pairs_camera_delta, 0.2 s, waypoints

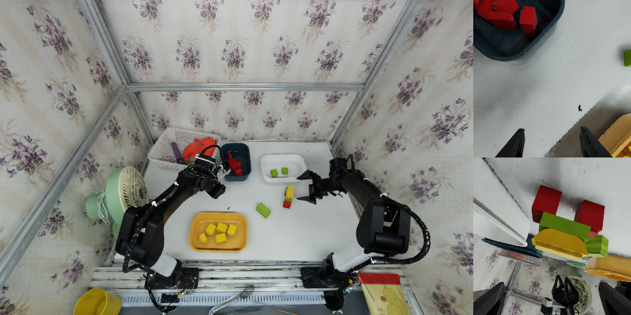R 288 142 883, -69 23 68, -11 90 -42, 89. L -81 138 879, 34 29 89, 71 55 -45, 50. Camera 889, 1 -64 -77

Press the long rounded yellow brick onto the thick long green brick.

R: position x=-2 y=-1 z=+1 rotation rx=-1.2 ry=-1.0 rz=-5.8 grip=+1 | L: position x=+0 y=+0 z=+0 rotation rx=+0.0 ry=+0.0 rz=+0.0 grip=+1
